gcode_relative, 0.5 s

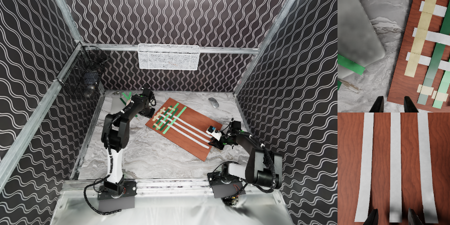R 218 -282 39, 35 45 -82, 76 -65 -3, 34. L 438 120 81, 28 -12 -95, -44 -90 -1, 24. Camera -142 83 885, 59 -11 -80, -12 -99 4

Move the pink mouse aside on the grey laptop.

T1 G91 G1 X1.0 Y-0.1 Z-9.8 A-0.1 B-0.2 C0.0 S34.1
T2 G91 G1 X74.1 Y100.1 Z-5.4 A-4.7 B-7.2 C11.1 S23.3
